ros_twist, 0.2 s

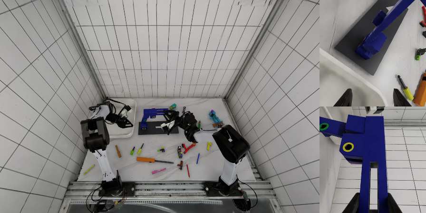R 406 25 207, 61 79 0, 0 0 100, 32. L 381 270 109, 7 -71 -70, -73 -51 45, 47. Camera -120 61 893, 65 0 -76, 0 -100 0

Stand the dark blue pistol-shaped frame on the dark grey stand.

right_twist: {linear: {x: 0.001, y: -0.001, z: -0.018}, angular: {x: 0.00, y: 0.00, z: 0.00}}
right_gripper: {position: 0.000}
left_twist: {linear: {x: 0.000, y: 0.000, z: 0.000}, angular: {x: 0.00, y: 0.00, z: 0.00}}
left_gripper: {position: 0.047}
